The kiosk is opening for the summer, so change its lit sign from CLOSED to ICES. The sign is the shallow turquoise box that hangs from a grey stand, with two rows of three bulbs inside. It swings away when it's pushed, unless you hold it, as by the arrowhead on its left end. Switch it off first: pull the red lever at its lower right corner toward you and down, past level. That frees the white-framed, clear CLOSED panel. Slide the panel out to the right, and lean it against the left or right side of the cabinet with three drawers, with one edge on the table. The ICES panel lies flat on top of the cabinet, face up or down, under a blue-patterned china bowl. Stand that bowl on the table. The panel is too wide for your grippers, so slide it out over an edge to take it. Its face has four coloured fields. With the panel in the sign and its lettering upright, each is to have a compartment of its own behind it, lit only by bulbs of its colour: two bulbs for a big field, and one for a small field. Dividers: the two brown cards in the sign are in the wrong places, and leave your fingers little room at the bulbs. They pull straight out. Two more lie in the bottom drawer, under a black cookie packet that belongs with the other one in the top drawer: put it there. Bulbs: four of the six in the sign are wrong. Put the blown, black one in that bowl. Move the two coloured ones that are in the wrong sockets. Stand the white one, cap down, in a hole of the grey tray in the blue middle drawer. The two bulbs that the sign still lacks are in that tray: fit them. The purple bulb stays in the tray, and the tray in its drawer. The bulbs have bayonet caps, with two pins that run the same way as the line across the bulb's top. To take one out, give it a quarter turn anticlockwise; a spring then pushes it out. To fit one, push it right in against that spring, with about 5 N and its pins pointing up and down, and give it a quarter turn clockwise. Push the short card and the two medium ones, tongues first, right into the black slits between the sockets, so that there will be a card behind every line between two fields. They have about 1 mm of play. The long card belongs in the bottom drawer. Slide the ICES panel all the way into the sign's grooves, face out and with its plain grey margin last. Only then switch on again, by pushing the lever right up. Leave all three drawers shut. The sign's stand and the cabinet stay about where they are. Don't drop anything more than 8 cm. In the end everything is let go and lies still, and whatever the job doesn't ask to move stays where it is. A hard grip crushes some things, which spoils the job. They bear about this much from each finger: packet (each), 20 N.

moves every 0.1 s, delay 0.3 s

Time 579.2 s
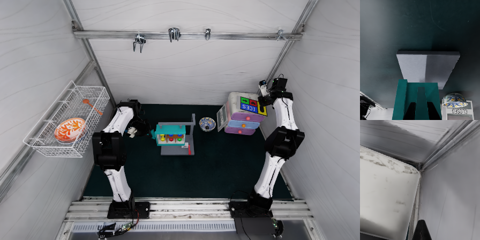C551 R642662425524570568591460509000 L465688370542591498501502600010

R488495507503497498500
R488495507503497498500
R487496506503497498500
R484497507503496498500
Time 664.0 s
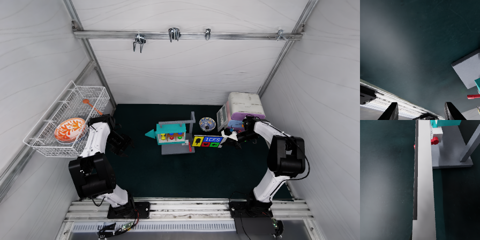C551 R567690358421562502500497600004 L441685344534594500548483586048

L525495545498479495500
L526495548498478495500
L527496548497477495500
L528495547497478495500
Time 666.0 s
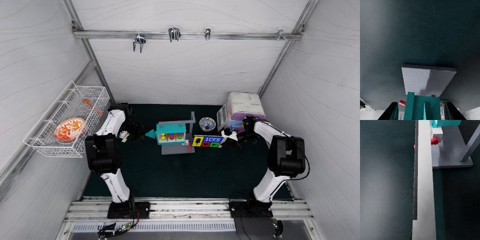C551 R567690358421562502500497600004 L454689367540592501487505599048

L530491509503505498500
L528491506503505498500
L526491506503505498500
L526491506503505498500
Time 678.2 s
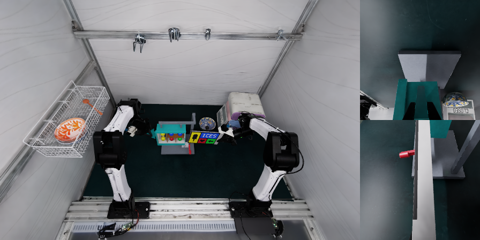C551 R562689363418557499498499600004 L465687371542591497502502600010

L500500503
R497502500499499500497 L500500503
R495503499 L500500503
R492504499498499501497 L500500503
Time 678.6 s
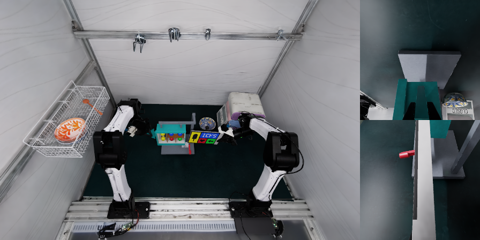C551 R561689363418557499498500600004 L465687371542591497501502600010

R492504499 L500500502
R492504500498500502497 L500500502
R492506501 L500500502
R492507500498500502497 L500500502
R492507500 L500500502
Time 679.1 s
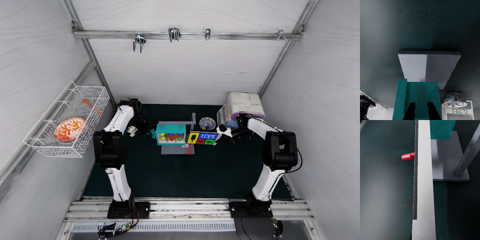C551 R559690362418557496497502600004 L465687372542591497501502600010

R494506501 L500500502
R497506503 L500500502
R499505505
R500505506
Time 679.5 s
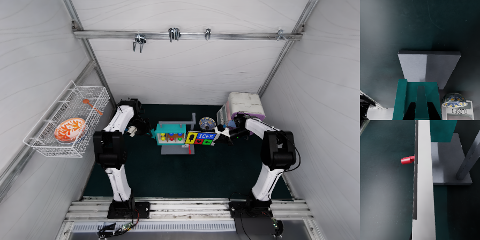C551 R556690362417555495496504600004 L465687372542591497501502600010

R500503506500500500497
R500501506
R500501505502500499497
R500501502
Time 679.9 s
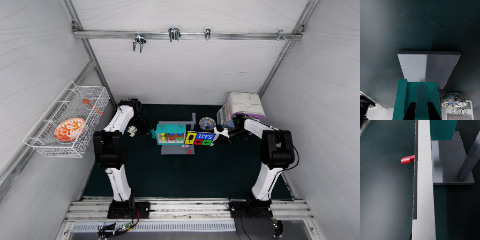C551 R556692363417555494496506600004 L465687372542591498501502600010

R500502502
R501503502502500498497
R501504502502500498497
R501505501502500497497
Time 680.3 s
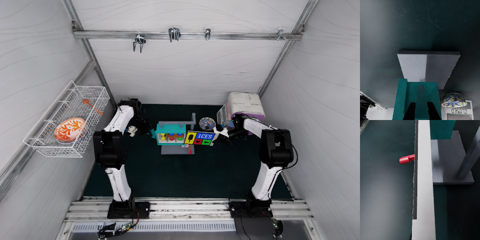C551 R556693364417555494497507600004 L465687372542591498501502600010

R501506501502500497497
R502507500502500496497
R502508500502500496497
R503509500502500495497
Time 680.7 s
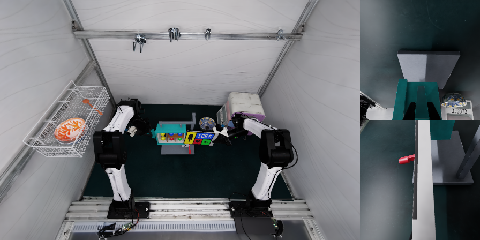C551 R555693364417555494497506600004 L465687372542591498501502600010

R503506500502500494497
R503504500502500493497
R502502500501500492497
R501501500501500491497
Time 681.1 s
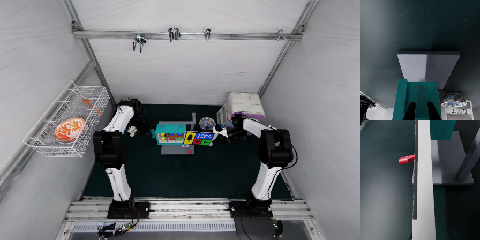C551 R555693364417555494496506600004 L465687372542591498501502600010

R501499500502500490497
R502498500502500489497
R501496500502501488497
R499494500501501488497
R497492500501501488497
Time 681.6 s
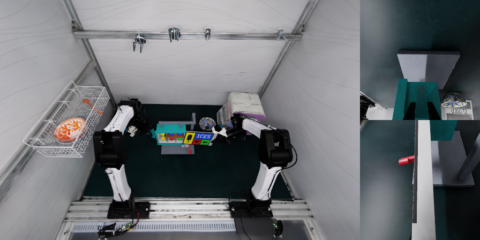C551 R554693364417556493496506600004 L465687372542591498501502600010

R495490501501501489497
R491489500501501491497
R488487499501502492497
R486486498501502494497
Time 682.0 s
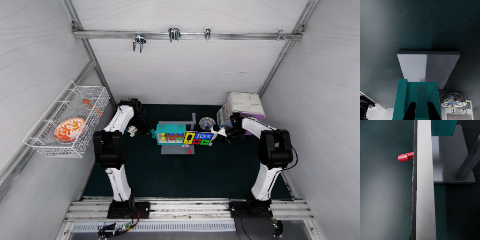C551 R554693364422562493495505600004 L465687372542591498501502600010

R484484498502502496497
R481483499502502498497
R479481499
R478481499
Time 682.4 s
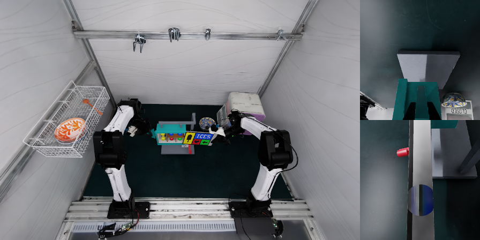C551 R554694364427568493496506600004 L465687372542591498501502600010

R479479501504501503497
R480479503505501503497
R481479503505501504497 L501500498
R481479504505501504497 L501500497
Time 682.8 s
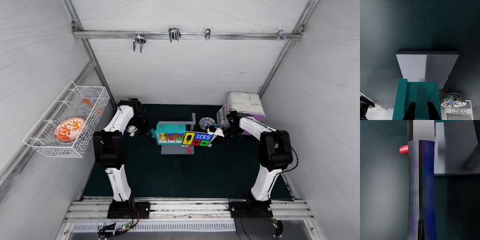C551 R553694362431571491498510599004 L465687373541591499502500600010

R481479504506500504497 L501500497
R481479504506500504497 L501500497
R481479504506500504497 L501500497
R481479505506500504497 L501500497
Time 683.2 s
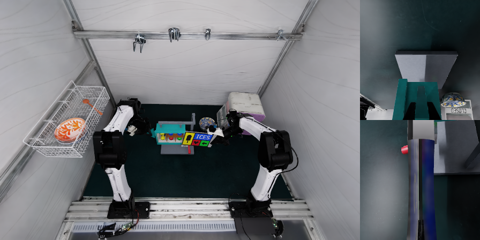C551 R553694362431572490498512599004 L464687373541591499502500600010

R481479505506500504497 L501500497
R481479505506500504497 L501500497
R481479505506500504497 L501500497
R481479505506500504497 L501500497
R481479505507500504497 L501500497
R500500500500500500497 L501500497
L501500497
L501500497
R498499502 L501500497
R498499502 L501500497
R499499502 L501501498
R499499502 L501500498
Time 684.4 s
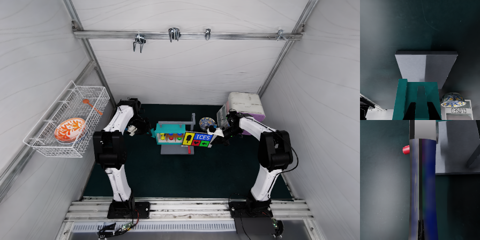C551 R553694361431572490498512599004 L464687373541591499502500600010

R499499502 L501500498
R499499502 L501500498
R499500502 L501500498
L501500498
L501500498
R501497501 L501501498
R503495501 L501500498
R505494501 L501501498
R507492501 L501500498
R507491503503500500497 L501500498
R508492504505500500497 L501500498
R508492504507500500497 L501500498
R508492505508500500497 L501501498
R509492504509500499497
R510491503510500499497
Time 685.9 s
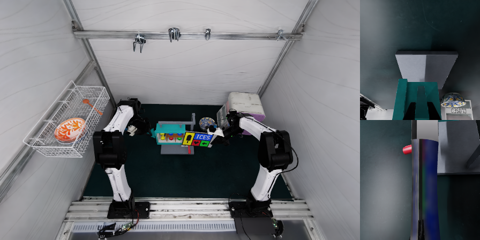C551 R553694361431572490497512599004 L464687373541591499502500600010

R510491503510501499497
R511492502510501499497
R510494501507500498497
R510495500505500498497
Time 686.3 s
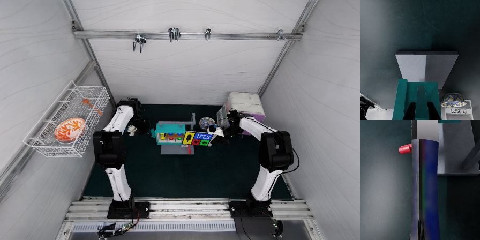C551 R553693363431572494497506600004 L464687373541591499502500600010

R509496499504500498497
R510496499503500498497
R510496499503500498497
R509497498503500498497
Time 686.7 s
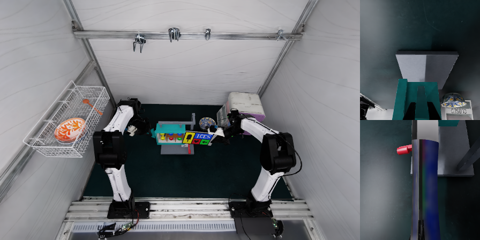C551 R553693363431572497497502600004 L464687372541591499502501600010

R507499499
R505502498
R502503499
R502503499
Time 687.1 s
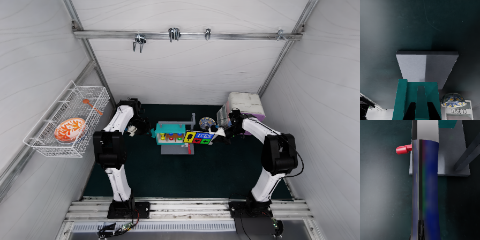C551 R555691363431572500498498600004 L465687372541591499501501600010

hold
hold
hold
hold
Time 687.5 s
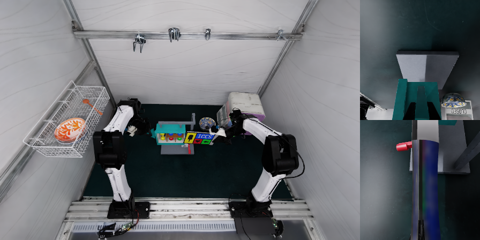C551 R556691363432573500497498600004 L465687372541591498501501600010

hold
R499501502
R499501503498500500497
R499502505
R499502507
R499502508
R499504508
R499505506
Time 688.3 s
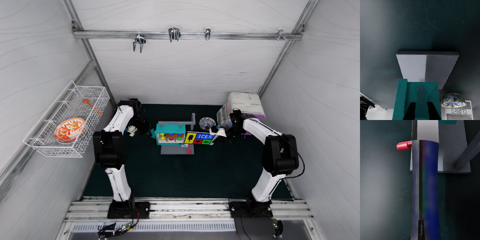C551 R556691363432573499497498600004 L465687372541591498501501600010

R499505506
R499505506
R499506505498500499497
R499507505
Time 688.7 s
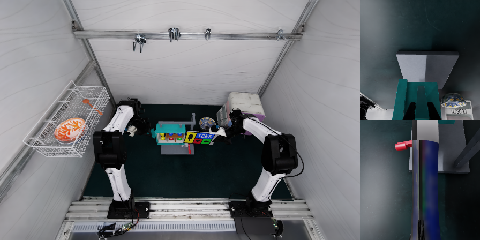C551 R556691364432573499497498600004 L465687372541591498501501600010

R499508505
R499507505499500498497
R498508505
R498508505
R498509505
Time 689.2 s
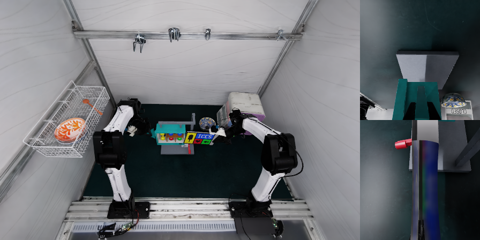C551 R556692364432574499497499600004 L465687372541591498501501600010

R498509505499500498497
R498510504
R498510504
R498509503
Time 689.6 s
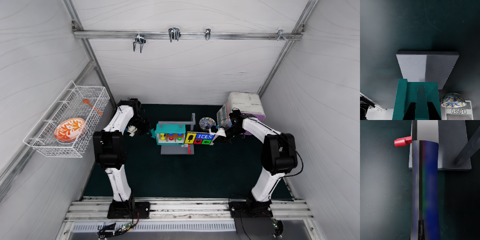C551 R556693364433575499497499600004 L465687372541591498501501600010

R497509503
R497508503
R497508503
R497508502
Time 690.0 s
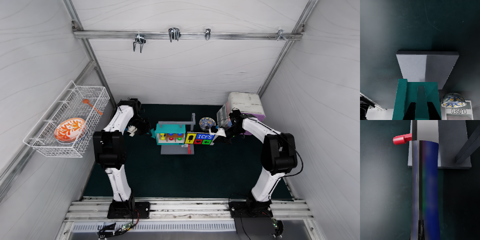C551 R557693364434575499497499600004 L465687372541591498501501600010

R497506502
R498505502
R499504502
R500503502
R501503502
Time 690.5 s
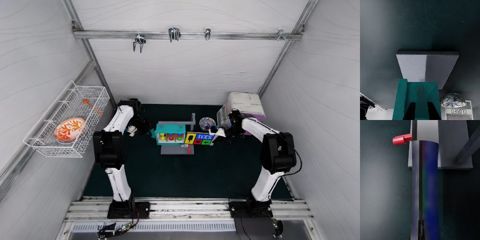C551 R556694364433574498497500600004 L465687372541591498501501600010

R502503502
R502503501
R502503501
R502503501
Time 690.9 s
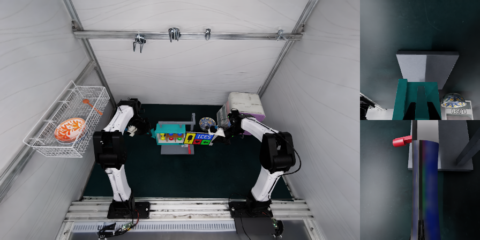C551 R555694364433574497497501600004 L465687372541591499501501600010

R502503501
R502503501
R502503501
R502502501
R502501501
R502499501500501500497
R501497501
R501495501500500502497
R501495503
R501495504
R501494505
R501494505
R501495505
R501495504
R501496504
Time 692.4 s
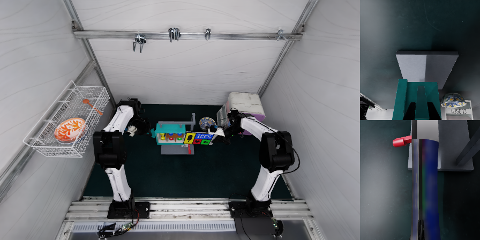C551 R555694365433574496496502600004 L465687372541591499501501600010

R501496504
R501497504501502501497
R501498504
R501499504
R501500504501502500497
R501501504
R501502504501502499497
R501504504
R501505503
R501506503501502498497
R501507503501502498497
R501507503500502498497
R502507503500502498497
R502507503500502498497
R502507502500502498497
R502507503500502498497
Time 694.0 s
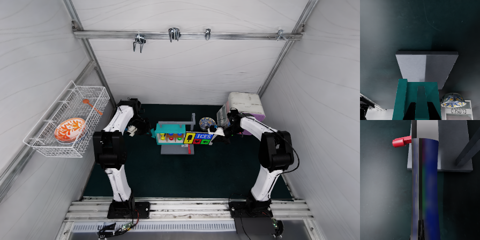C551 R555694365433574496496501600004 L465687372541591499501500600010

R502507502500502498497
R502507502500502498497
R502507502500502498497
R502507503500502498497
R502507502500502498497
R502507502500502498497
R502507502500502498497
R502507503500502498497
R502504502
R503501502500502499497
R503498502
R503495502501503500497
R504492502501503501497
R504490502501503502497
R504490502501503502497
R503490502501503501497
R503490501
R503490501
R503490502501503502497
R503490501501503501497
R502490501
R502490501
R501491501
R500493502501501503497
R499494503501501503497
R499495503501501504497
R499495503501501504497
